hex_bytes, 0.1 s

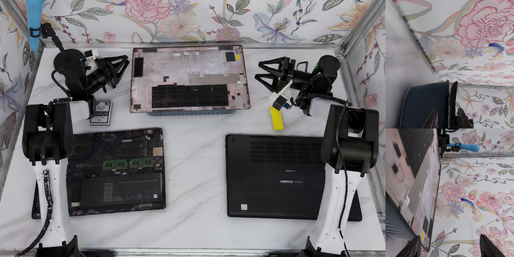R 211 729 544, -96 1 29, 0 -100 1, 58. L -230 789 633, 71 2 70, 0 -100 3, 21. Camera 862, 0 90 43, 100 0 0

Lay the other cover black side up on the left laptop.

8008008008008008005E67E680581D800800800C8F
